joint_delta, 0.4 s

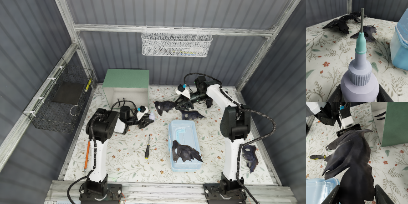R joints 8 127 111 -65 -57 -66, 429 -96 166, -5 84 -53, 97 -7 -21, 46. L joints -13 128 53 51 57 15, 412 62 46, 28 -93 -22, -95 -31 9, 43. Camera -114 58 877, 62 -1 -78, -1 -100 1

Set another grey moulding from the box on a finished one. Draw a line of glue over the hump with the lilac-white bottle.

R492518518487459492489 L493503503538471515494
